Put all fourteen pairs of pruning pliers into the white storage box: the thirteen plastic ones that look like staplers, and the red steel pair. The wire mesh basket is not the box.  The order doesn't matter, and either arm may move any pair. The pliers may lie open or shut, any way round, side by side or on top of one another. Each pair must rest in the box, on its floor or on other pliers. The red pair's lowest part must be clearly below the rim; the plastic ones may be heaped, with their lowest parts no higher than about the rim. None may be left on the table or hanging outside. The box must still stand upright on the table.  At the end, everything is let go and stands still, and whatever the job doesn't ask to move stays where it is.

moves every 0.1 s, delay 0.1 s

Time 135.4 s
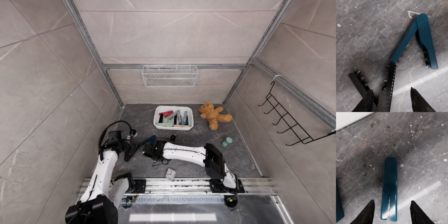C550 R501675313522587545585505448050 L436673319518588543591501459050

R499509494497502495500 L502506484502513498500
R501509494497502495500 L503505486502512497500
R501509495497501495500 L503505488501510497500
R499509496497501496500 L501505488501508497500
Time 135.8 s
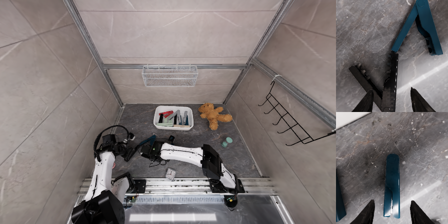C550 R500675312523587544585505447050 L433674315520588542588502453050

R500509496497501496500 L503506489500507497500
R500509495497501496500 L505506489501507497500
R500509495497501496500 L505506490500506496500
R500510495497501495500 L505505490500506496500
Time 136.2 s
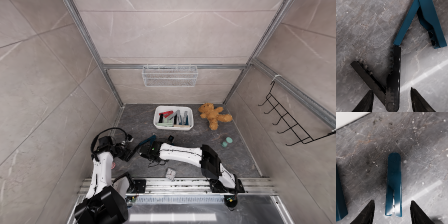C550 R498675312523587544585505447050 L430676313521589541587503450050

R500510495497501495500 L504505491500506496500
R501510496497501495500 L507503493501505496500
R503509496497501496500 L509502495501504496500
R504508497497500496500 L511501496501504496500
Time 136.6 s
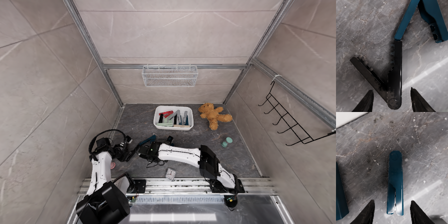C550 R497676312523587544584505447050 L429677312521589541586503448050

R504508497497500496500 L511501496501503496500
R503508497497500496500 L511500496501503495500
R503508497497500496500 L511500496501503495500
R502507497497500497500 L509500497501502496500
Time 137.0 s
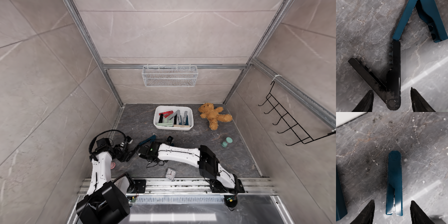C550 R498677311526586543584502446050 L430677311525588541585501447050

R502503498 L506499498
L503499499
hold
hold
